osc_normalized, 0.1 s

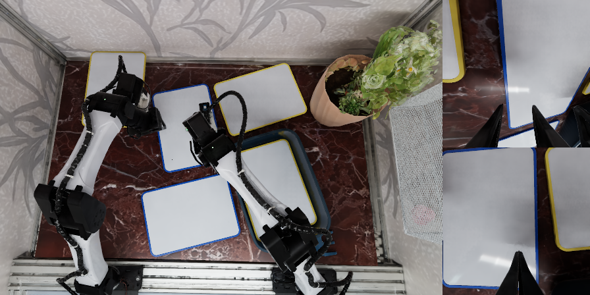R 449 7 48, 40 12 -91, 19 -98 -4, 0. L 475 179 54, 5 -26 -97, 22 -94 26, 41. Camera 252 -37 828, 20 0 -98, 2 -100 0

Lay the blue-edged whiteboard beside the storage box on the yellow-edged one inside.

[0.078, -0.064, -0.031, 0.004, -0.028, -0.002, 1.00, 0.000, 0.000, 0.000, 0.000, 0.000, 0.000, 0.09]
